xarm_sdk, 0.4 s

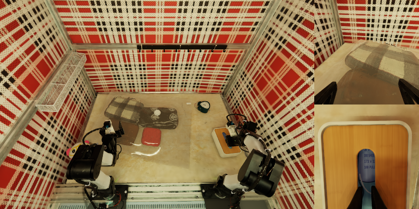R 272 -424 63, 38 3 -93, 10 -100 1, 13. L 364 331 124, 98 17 -11, 18 -98 6, 92. Camera -107 53 912, 63 -2 -78, -1 -100 1
right.set_servo_cartesian([271.7, -423.5, 63.4, 179.7, -22.2, 5.7])
right.set_gripper_position(117)
left.set_servo_cartesian([363.8, 330.6, 124.5, 154.1, -82.7, 36.1])
left.set_gripper_position(850)

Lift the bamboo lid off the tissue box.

right.set_servo_cartesian([273.5, -423.2, 93.6, 179.7, -22.4, 5.7])
right.set_gripper_position(218)
